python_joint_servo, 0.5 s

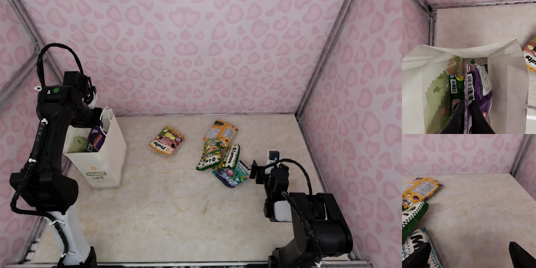R joints -2 90 18 54 3 0, 383 -325 91, 94 -7 -32, -7 -100 1, 93. L joints 2 116 133 -82 -7 3, 454 339 268, 41 14 -90, 4 -99 -14, 11. Camera -116 -66 880, 64 1 -77, -1 -100 -1
right.servo_j([-0.032, 1.568, 0.317, 0.936, 0.051, -0.003])
right.gripper.move(0.093)
left.servo_j([0.026, 2.016, 2.314, -1.423, -0.122, 0.047])
left.gripper.move(0.011)

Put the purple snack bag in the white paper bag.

left.servo_j([-0.004, 2.081, 2.294, -1.462, -0.162, 0.056])
left.gripper.move(0.008)
